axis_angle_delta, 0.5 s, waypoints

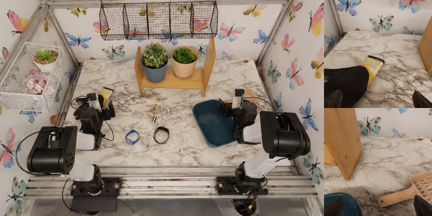R 375 -307 102, 95 7 -30, 7 -100 -2, 89. L 354 314 119, 96 6 -27, 8 -100 4, 89. Camera -178 9 883, 55 2 -83, 0 -100 -2

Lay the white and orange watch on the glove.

left position: 0.0 -1.9 -0.4; rotation: 0.62 0.47 -0.62 12.5; gripper: 8.0
